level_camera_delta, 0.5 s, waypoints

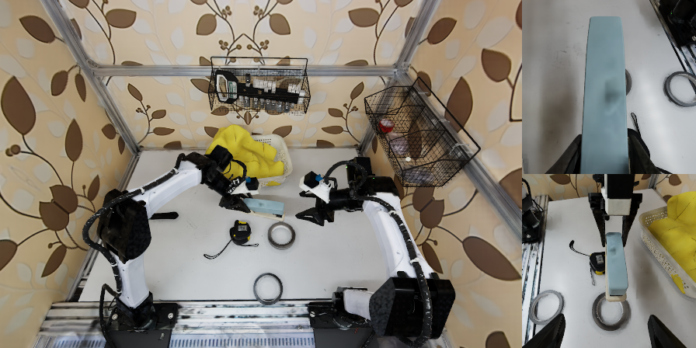R 122 604 376, -81 55 20, 25 1 97, 73. L -43 687 428, 68 71 -17, -22 -2 -97, 39. Camera 859, 0 77 63, 100 0 0

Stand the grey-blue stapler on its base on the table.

R500502500499500500501 L504486491497502495461
